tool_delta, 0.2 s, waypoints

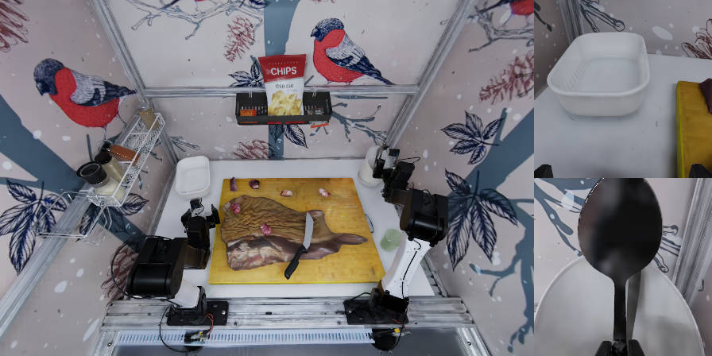R 523 728 712, 5 19 98, 100 1 -6, 10. L -281 770 482, -25 24 94, 97 3 25, 85. Camera 876, -1 76 65, 100 1 0

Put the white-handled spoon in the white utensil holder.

R474500507500499500490 L500500500
